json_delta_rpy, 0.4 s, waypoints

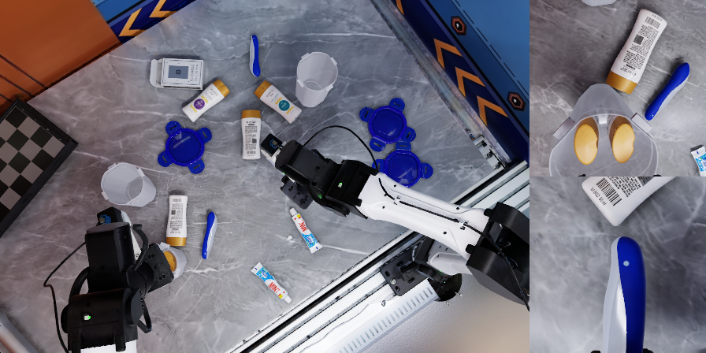R 299 -161 66, 36 15 -92, 30 -95 -3, 21. L 302 149 185, 19 -15 -97, -16 -98 12, 35. Camera 216 -34 1023, 12 -8 -99, -56 -83 0

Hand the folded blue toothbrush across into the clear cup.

{"right": {"position": {"x": -76.9, "y": 57.1, "z": 70.0}, "rotation": {"roll": 8.2, "pitch": -17.4, "yaw": 22.3}, "grip": 0.00}, "left": {"position": {"x": -51.1, "y": -62.7, "z": 48.6}, "rotation": {"roll": -22.6, "pitch": 7.3, "yaw": -12.7}, "grip": 0.50}}
